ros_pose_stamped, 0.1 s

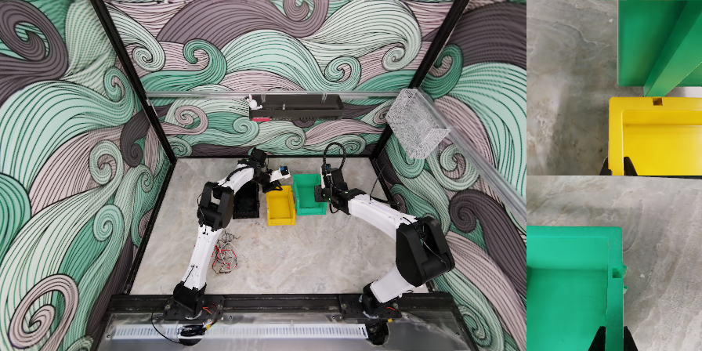R 413 -186 136, 69 4 -72, 6 -100 0, 11. L 478 -17 68, 4 -72 -69, -100 -5 0, 9. Camera -129 61 880, 64 0 -76, 0 -100 0
right_pose: {position: {x: 0.4133, y: -0.1860, z: 0.1359}, orientation: {x: -0.927, y: -0.029, z: -0.375, w: 0.010}}
right_gripper: {position: 0.0112}
left_pose: {position: {x: 0.4783, y: -0.0170, z: 0.0681}, orientation: {x: 0.666, y: -0.634, z: 0.286, w: 0.269}}
left_gripper: {position: 0.0090}

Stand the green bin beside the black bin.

right_pose: {position: {x: 0.4009, y: -0.2194, z: 0.1677}, orientation: {x: -0.921, y: -0.032, z: -0.387, w: 0.023}}
right_gripper: {position: 0.0003}
left_pose: {position: {x: 0.4734, y: -0.0161, z: 0.0672}, orientation: {x: 0.664, y: -0.639, z: 0.278, w: 0.270}}
left_gripper: {position: 0.0000}
